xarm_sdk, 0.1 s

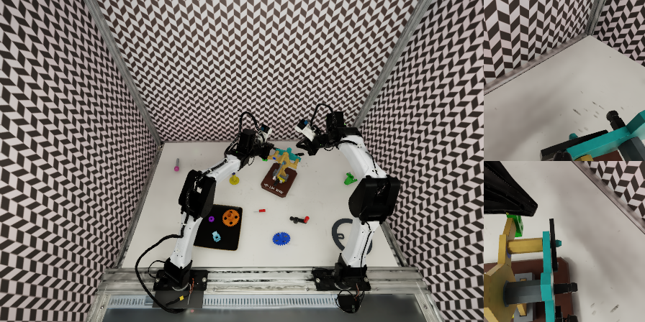R 499 -192 222, 44 60 -67, 82 -58 2, 0. L 533 -75 183, 54 -77 -35, -76 -62 20, 0. Camera -120 56 881, 63 1 -78, 0 -100 -2
right.set_servo_cartesian([499.5, -192.0, 222.3, 177.9, -48.1, 56.3])
right.set_gripper_position(0)
left.set_servo_cartesian([533.3, -74.7, 183.2, 149.5, -66.2, -22.2])
left.set_gripper_position(0)

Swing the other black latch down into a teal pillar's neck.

right.set_servo_cartesian([500.8, -188.1, 210.6, 179.5, -47.1, 54.9])
left.set_servo_cartesian([533.2, -74.7, 181.4, 149.4, -65.9, -22.0])
